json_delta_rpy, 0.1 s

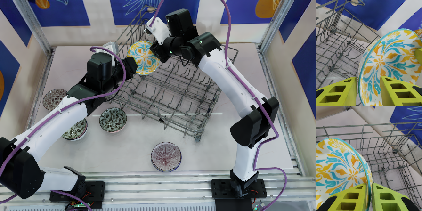R 425 4 343, 60 54 -59, 74 -65 17, 4. L 386 94 304, 84 -43 -34, -17 -80 58, 24. Camera -179 -4 938, 52 0 -86, -2 -100 -1

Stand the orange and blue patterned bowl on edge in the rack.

{"right": {"position": {"x": 4.2, "y": -1.6, "z": -2.1}, "rotation": {"roll": -0.4, "pitch": -0.3, "yaw": 0.1}, "grip": 0.00}, "left": {"position": {"x": -7.9, "y": 6.5, "z": 1.6}, "rotation": {"roll": 0.6, "pitch": 0.3, "yaw": 0.0}}}
